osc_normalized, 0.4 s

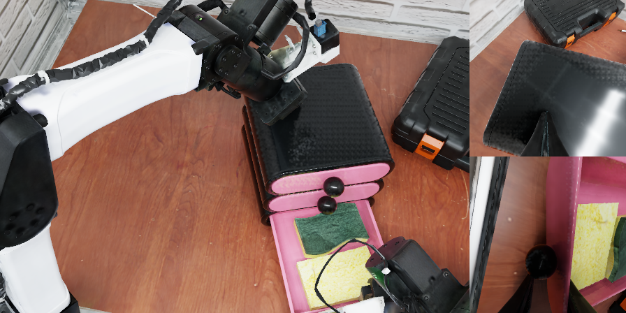R 123 -149 32, 23 26 -94, 89 32 31, 33. L 367 14 201, 36 -50 -79, -81 -59 1, 0. Camera -101 24 766, 53 9 -84, 18 -98 1

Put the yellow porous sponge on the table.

[0.047, 0.043, 0.267, -0.078, 0.236, 0.003, -0.42, 0.000, 0.000, 0.000, 0.000, 0.000, 0.000, 1.00]
